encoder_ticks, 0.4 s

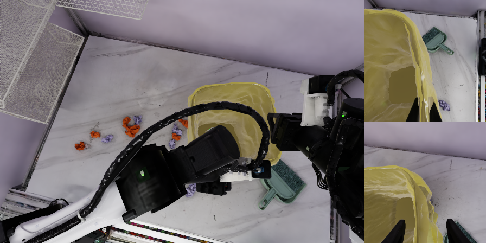R joints 12 94 110 -65 -5 2, 408 -199 332, 62 22 -75, 23 -97 -9, 53. L joints -51 112 125 -65 15 24, 274 -103 296, 16 -63 -76, -98 -18 -6, 6. Camera 234 1 770, 25 6 -97, 22 -98 0
2184,3117,3299,1310,1988,2073,53,1473,3318,3467,1303,2223,2324,6

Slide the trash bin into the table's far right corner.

2200,3108,3294,1370,1995,2075,54,1473,3318,3467,1303,2223,2324,0
